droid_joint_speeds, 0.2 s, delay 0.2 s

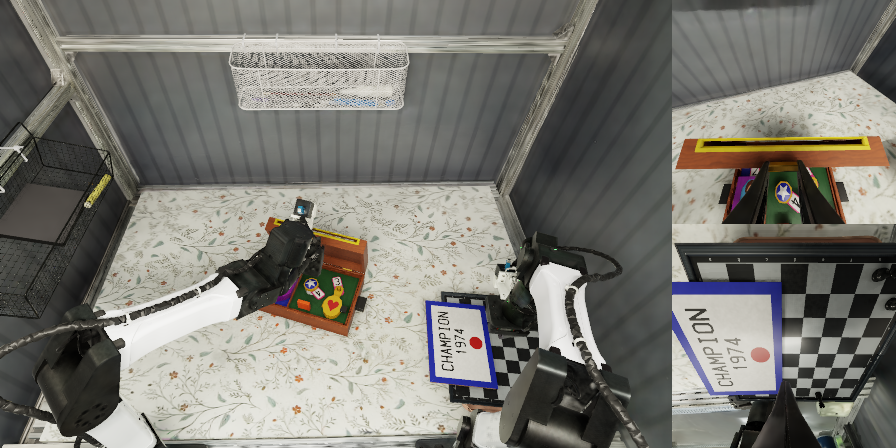R joints -24 79 63 -74 0 -16, 204 -390 128, -1 0 -100, -12 -99 0, 0. L joints -46 95 70 -6 -24 -14, 386 0 210, 83 -28 -48, -32 -95 0, 30. Camera -122 -49 882, 63 -1 -77, -2 -100 0

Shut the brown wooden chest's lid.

[0.00, 0.00, 0.00, 0.00, 0.00, 0.00, 1.00, -0.14, -0.23, -0.50, 0.24, -0.10, -0.08, 0.75]
